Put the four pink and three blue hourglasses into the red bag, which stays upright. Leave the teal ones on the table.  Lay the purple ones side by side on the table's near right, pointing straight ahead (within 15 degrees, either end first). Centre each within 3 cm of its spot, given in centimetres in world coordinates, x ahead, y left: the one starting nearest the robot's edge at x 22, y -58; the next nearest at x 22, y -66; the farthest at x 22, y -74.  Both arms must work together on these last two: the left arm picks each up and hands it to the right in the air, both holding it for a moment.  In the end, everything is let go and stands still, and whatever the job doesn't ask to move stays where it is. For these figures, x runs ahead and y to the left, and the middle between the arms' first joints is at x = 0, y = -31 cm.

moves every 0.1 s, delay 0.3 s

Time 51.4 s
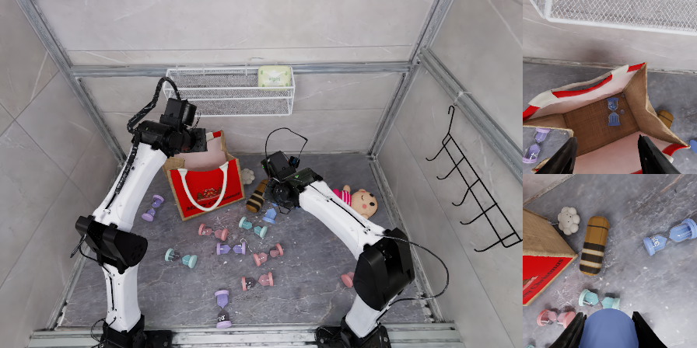C550 R509676377490585551593527474042 L444648406502574567600493504055

R469434528527485503490 L483511456490511503500
R466433529528484504490 L483507456491511502500
R464435529528484504490 L484509456492512503500
R464437529528484503490 L484511456491512503500
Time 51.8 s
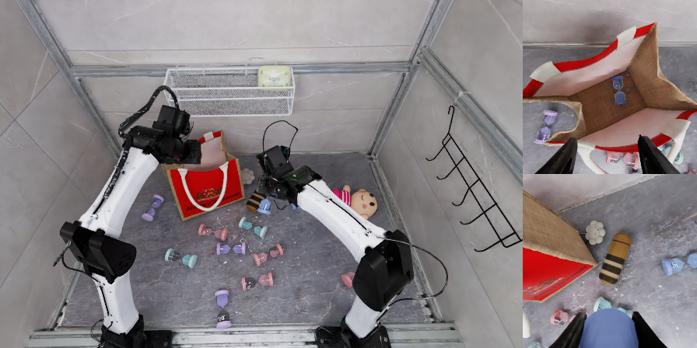C550 R503667382482577561595529491042 L440653396505581558600497496055

R462437528528483503490 L484514455490512503500
R460435526528483504490 L485515456489512503500
R459433525529482505490 L485517455488512504500
R458432523529482505490 L486517454488512504500
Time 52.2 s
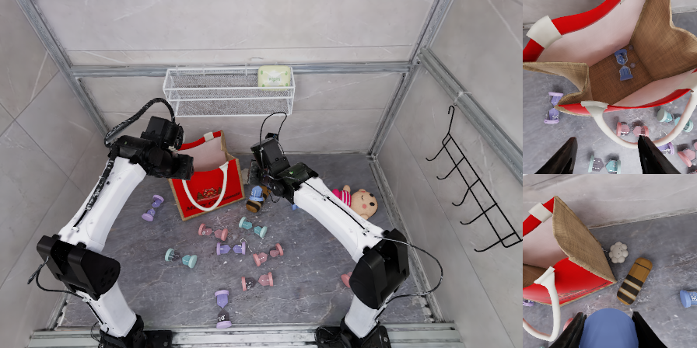C550 R495658387474567570595529507042 L436656385506586550599499489055

R457433522530482505490 L485519453488511503500
R456434521530482504490 L485519453488511503500
R467442515525486505490 L489512466491508501500
R469445514525486505490 L491510470492508501500
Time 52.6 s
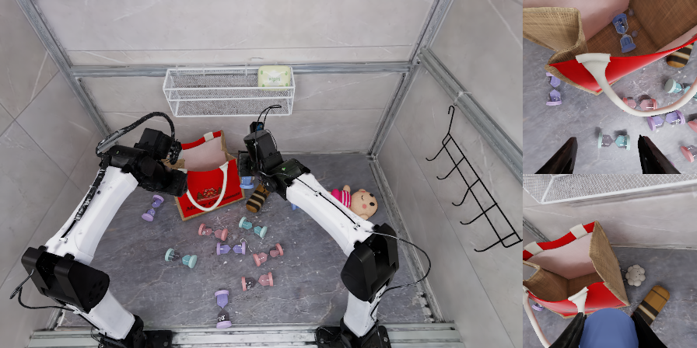C550 R484648394462553576593525528042 L432663371507592537597502477055

R471448513524487505490 L492511473493507500500
R470447514525487505490 L491513470493507500500
R475450511522489505490 L492508475495505500500
R478452508520490505490 L495502483497504499500
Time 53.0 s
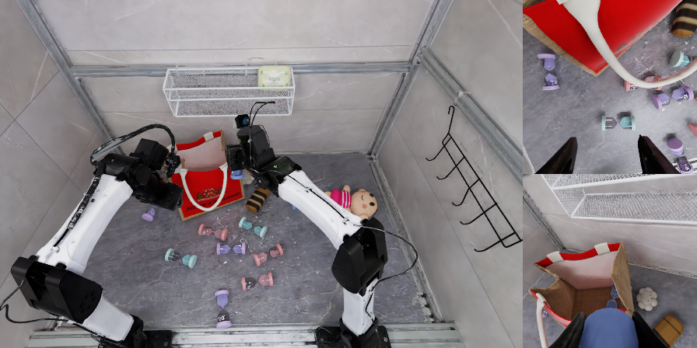C550 R475644399453543577588519543043 L429667362507596528595502470055

R481453507519491505490 L497500489498503499500
R482454507519492506490 L497500491
R483457506518493506490 L497500491
R484458505517493506490 L497500491
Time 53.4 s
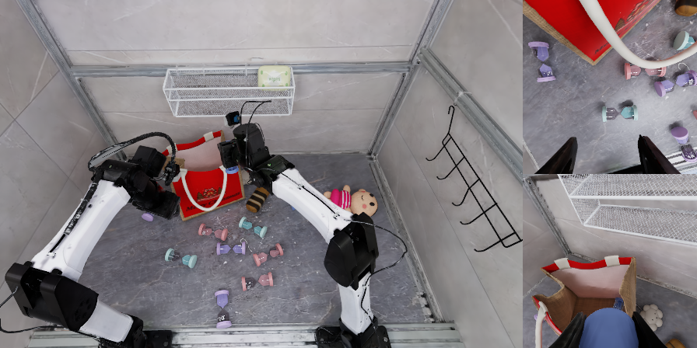C550 R469642402448536577585513551043 L428670357507597524594502466055

R484457505517493506490 L498500492
R485456505517493506490 L499500494
R487455504516494506490 L500500497
R489456502515495506490
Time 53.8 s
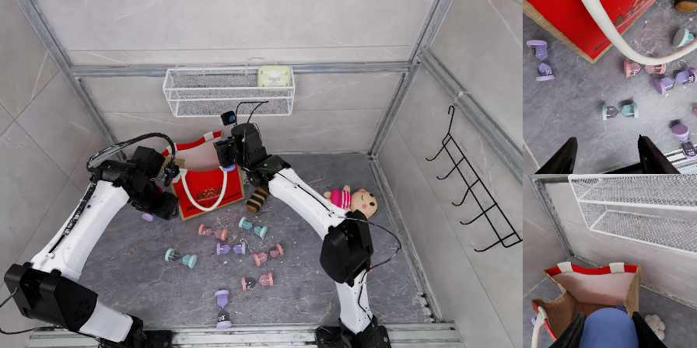C550 R466643404445533577583510555043 L427670356508597523594501465055

R492456500513496507490
R493457500513496507490
R493457500512496507490
R494457500512496507490
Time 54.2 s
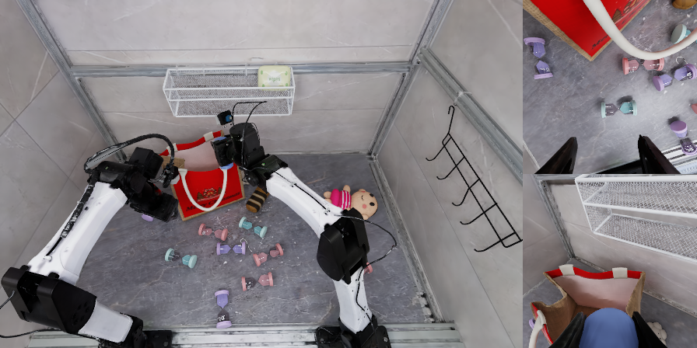C550 R464642405443531576581507558043 L427669355509597522594500465055

R495462500511497506490
R497474499508498505490
R499486499505499503490
R500493499
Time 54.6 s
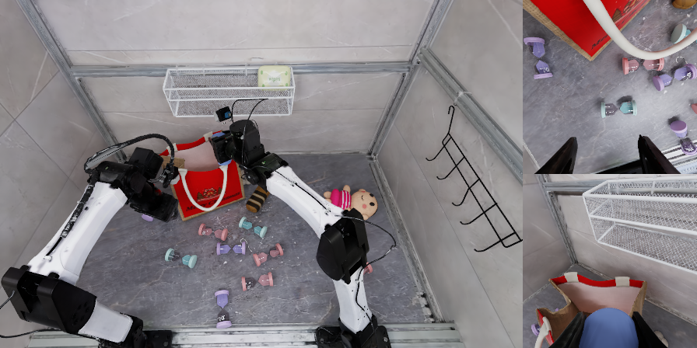C550 R462636405441525577580507560043 L427669355509597522594500465055

R501497499
hold
R502501499
R502502499
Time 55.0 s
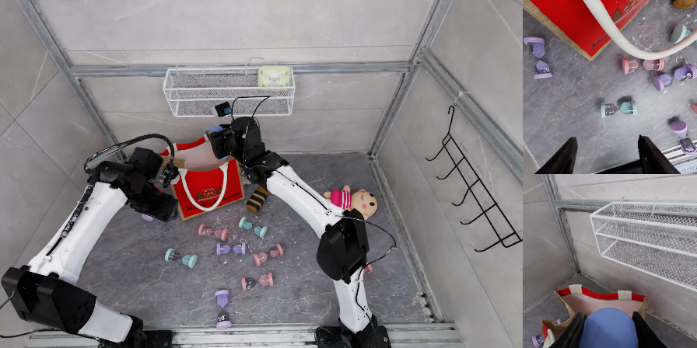C550 R461632406439518577579506561043 L427669355509597522594500465055

R502501499
R501501499
R501500499
R502500499
hold
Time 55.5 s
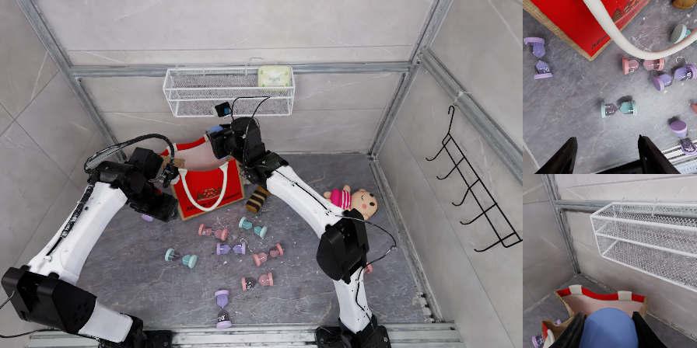C550 R461632406439518577579506561043 L427669355509597522594500465055

R501498499
R501496499
R501495499
R501496498
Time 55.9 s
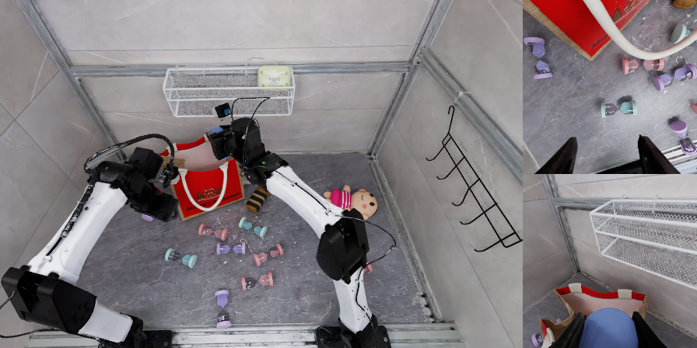C550 R461633406439519577579506561043 L427669355509597522594500465055

R493495507
R485495516501500501490
R476500526
R469519534499500500490
R467547535494500497490
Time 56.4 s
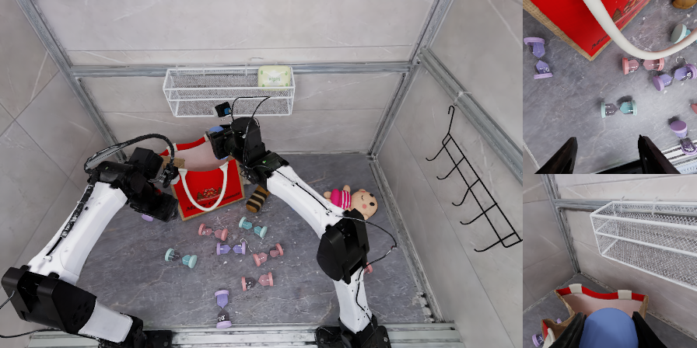C550 R461630406439517577579506562043 L427669355509597522594500465055

R469562534491500494490
R479568526489500492490
R487566519488501491490
R494564512487501491490
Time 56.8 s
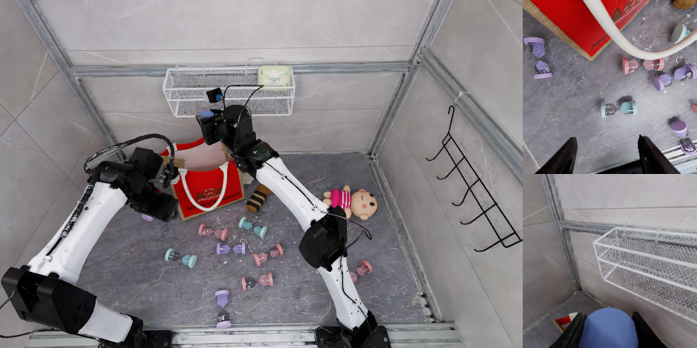C550 R453625414437509577578506562043 L427669355509597522594500465055

R496560512489501491490
R497558512489501491490
R497561513489501491490
R498558512490501492490
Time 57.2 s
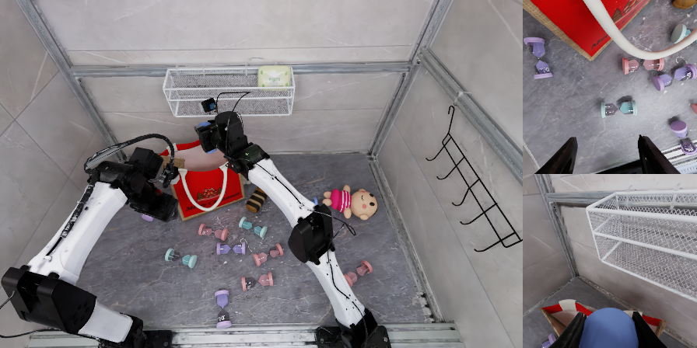C550 R450639418438520576578506562043 L427669355509597522594500465055

R499554511491501492490
R500542509493500494490
R500537509494500495490
R499531508495500496490
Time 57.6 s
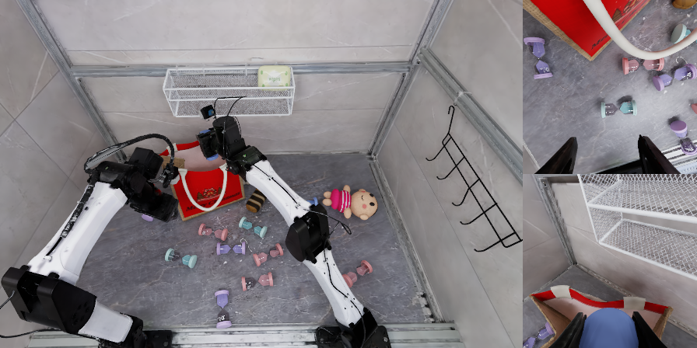C550 R449647419440528575579505562043 L427669355509597522594500465055

R498527507497500497490
R499526507497501497490
R499527507497501497490
R499526507497500497514
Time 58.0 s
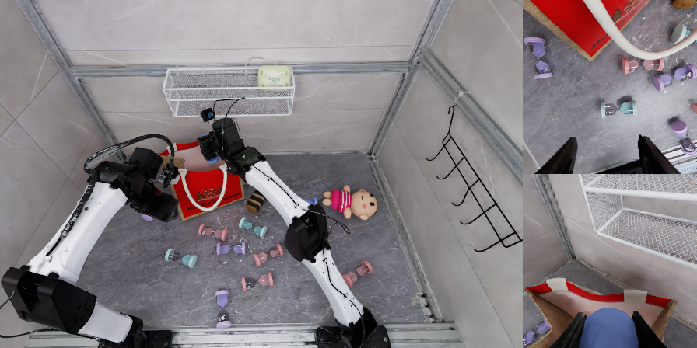C550 R449651419440532574579505561043 L427669355509597522594500465055

R499522506498500498514
R501511504499500499512
R502501503
R502498502
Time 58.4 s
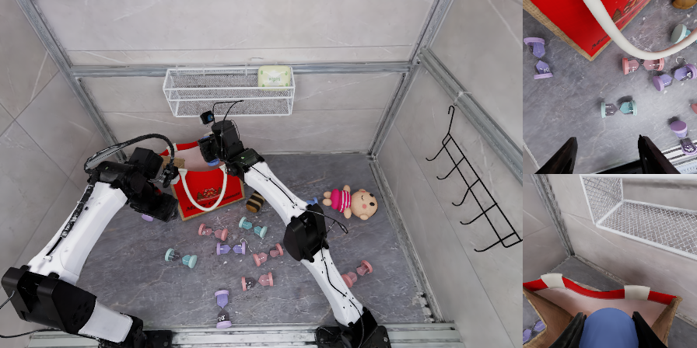C550 R448656420441535573579505561048 L427669355509597522594500465055

R501499501
R500484498503500503500
R500469495506500505500
R500467494506500505500
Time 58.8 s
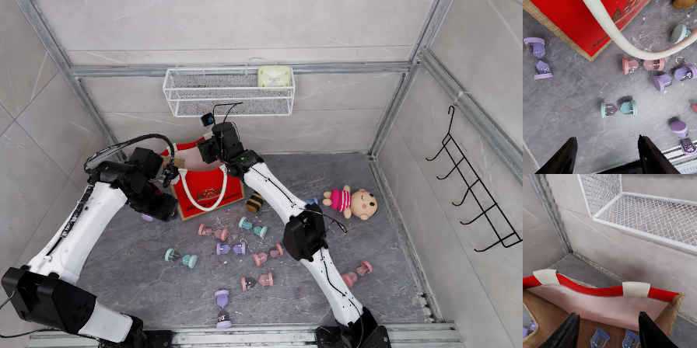C550 R448658421442535573579505561055 L427669355509597522594500465055

R501454491507500507500
R502438488509500509500
R503433486510500510500
R516438482502505509500
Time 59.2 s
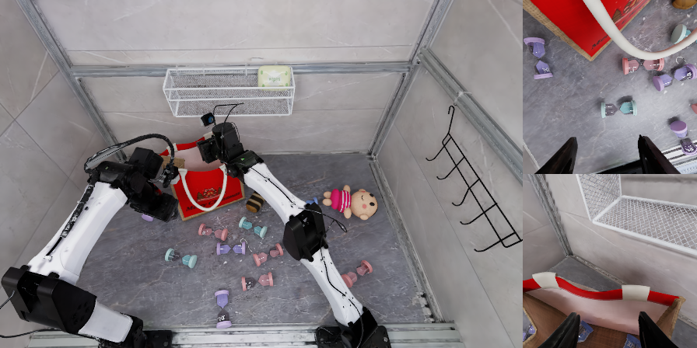C550 R448657422441533574579505561055 L427669355509597522594500465055

R529446479494510508500
R540465476487513506500
R545484475482515504500
R548501477480516502500
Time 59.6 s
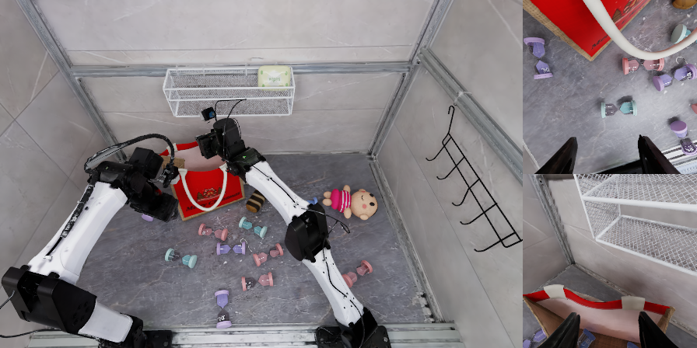C550 R450648420440528575579507560055 L427670355509597522594500465055

R550508479479517501500
R550512478480517501500
R550510476482517501500
R549507473484516502500
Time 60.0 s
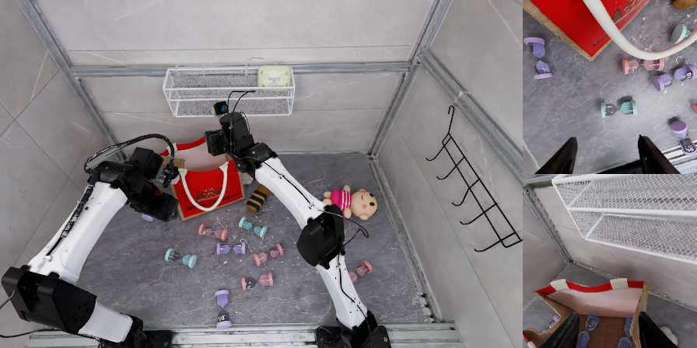C550 R461644414448537577585517549055 L427670355509597522594500465055

R548503473486515502500
R548502472487515503500
R548503472487515502500
R547506471487514502511 L513503498499503501500
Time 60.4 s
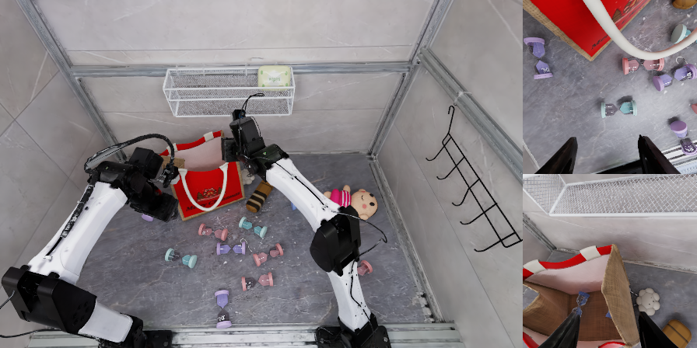C550 R474651409460552575592523533055 L427670355509597522594500465055

R546506471487514502511 L526505497498506501500
R545508470488513502507 L537507496497509502500
R545508469488513501500 L543507496497510502500
R545509468488513501500 L542504497498509502500
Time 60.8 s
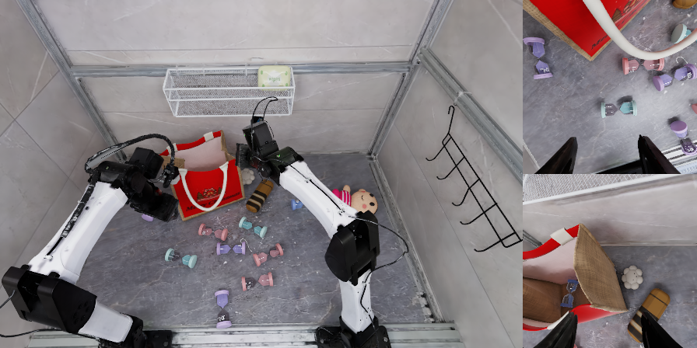C550 R487655402468561572594528518062 L428670355508597522593500464055

R544509469488513501500 L541502497499509501500
R544510468488512502500 L541502496499509501500
R543511467488512502500 L541503496499509502500
R542512466488511502500 L541504496499509502511
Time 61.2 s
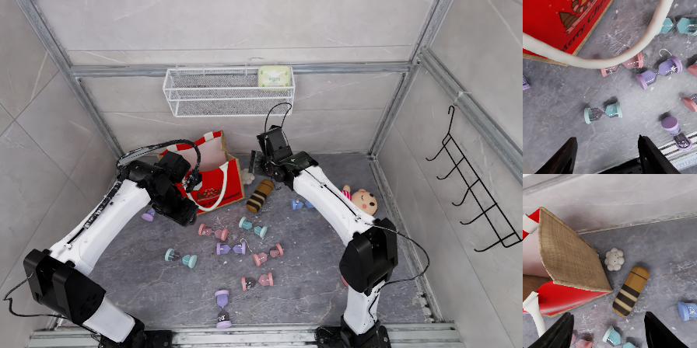C550 R499660396475569568595530504065 L442674354508598516588500452055

R540511466488511502500 L541505496499509502511
R539512466487510502500 L539507495498509502506
R539513466487510502500 L540507495499509502500
R539514465487510502500 L539508495499509502500
